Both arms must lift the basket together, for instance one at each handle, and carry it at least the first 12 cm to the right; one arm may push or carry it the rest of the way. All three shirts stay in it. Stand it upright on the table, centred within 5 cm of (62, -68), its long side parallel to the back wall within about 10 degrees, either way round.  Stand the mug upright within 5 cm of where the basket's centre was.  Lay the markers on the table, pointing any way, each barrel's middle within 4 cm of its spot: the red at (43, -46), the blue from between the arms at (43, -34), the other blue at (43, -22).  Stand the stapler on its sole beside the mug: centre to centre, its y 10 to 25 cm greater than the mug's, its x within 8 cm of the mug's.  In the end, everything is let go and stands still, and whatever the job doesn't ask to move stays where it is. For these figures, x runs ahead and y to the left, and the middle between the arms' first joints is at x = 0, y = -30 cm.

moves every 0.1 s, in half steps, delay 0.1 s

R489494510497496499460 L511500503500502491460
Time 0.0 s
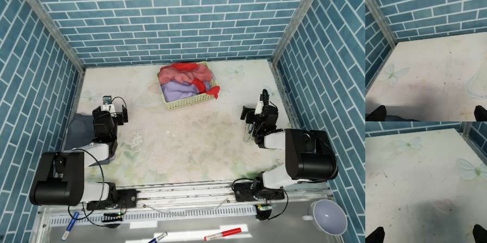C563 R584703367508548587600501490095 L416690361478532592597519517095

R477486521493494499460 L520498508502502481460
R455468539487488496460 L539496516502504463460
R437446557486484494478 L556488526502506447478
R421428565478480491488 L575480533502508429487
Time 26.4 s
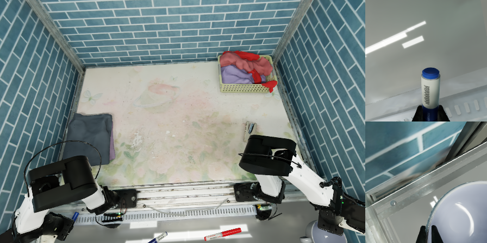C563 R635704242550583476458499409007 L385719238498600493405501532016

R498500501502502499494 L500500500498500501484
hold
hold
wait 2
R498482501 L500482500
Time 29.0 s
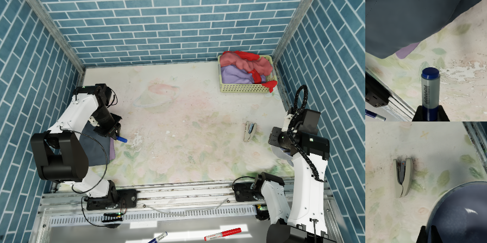C563 R588681321508589545596505474006 L429694326508598480550513586016

R401432658528432488494 L612520627515574499490
R389436657529432492495 L614522622518576500490
R382434657530432494495 L613524620520578503490
R375440656529434496495 L606526616522576504490
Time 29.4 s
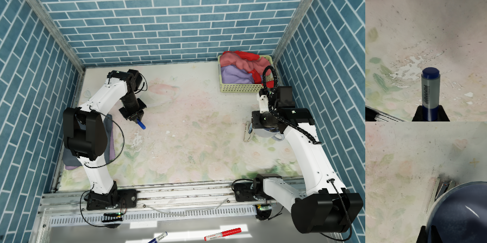C563 R570680340490589544599506510006 L449698347504599487580505560016

R370444654529434496494 L601528610522574504490
R364452648529434499495 L589530596522568504490
R360456643527434500495 L581532589523564506490
R353462640528434502495 L562546569521552505490
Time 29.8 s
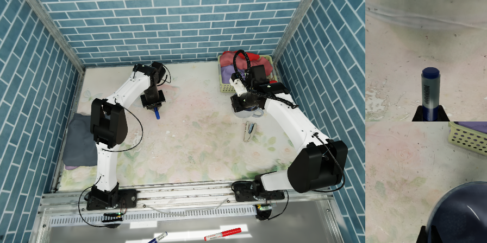C563 R550680359476589539591507541006 L467703364501600499596500527016

R348468634526434502495 L550558558518542504490
R348474625525436505495 L528564537511526503490
R347480618523438506495 L515566529508514503490
R356490600521442505495 L506558517506508504490
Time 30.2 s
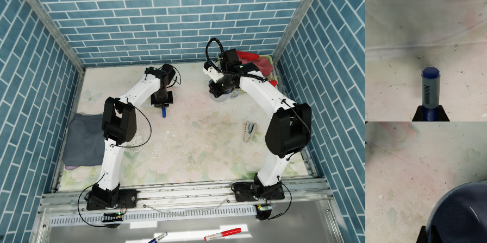C563 R527683378463587532575507566006 L474712371500600505600500508016

R362498586520444503495 L503552510504504503490
R378508564518450504495 L505536509
R389516552515454503495 L505524509
R419526535515464503495 L504518507
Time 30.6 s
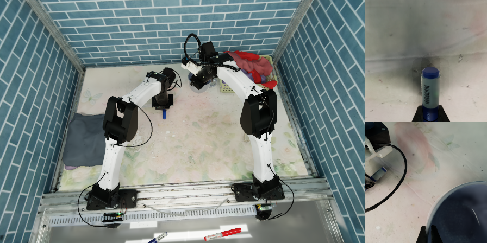C563 R506690392455586525558506581006 L474717372500600507600500507016

R439534526515472503495 L502516504
R465532515515480503495 L503516501
R476526519516486505495 L500516500
R480518522519488506494 L502514499
